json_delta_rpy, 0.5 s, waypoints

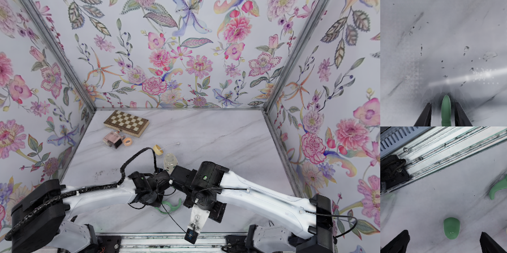R 94 -115 165, -2 -5 -100, 43 90 -6, 80. L 176 98 20, 20 3 -98, -24 -97 -8, 26. Camera -62 -63 798, 64 0 -77, 0 -100 0

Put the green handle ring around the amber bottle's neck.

{"right": {"position": {"x": 4.9, "y": 10.1, "z": -6.7}, "rotation": {"roll": 0.1, "pitch": -0.1, "yaw": 0.5}, "grip": 0.43}, "left": {"position": {"x": 27.0, "y": 21.6, "z": 63.9}, "rotation": {"roll": -6.4, "pitch": -7.5, "yaw": -7.0}}}
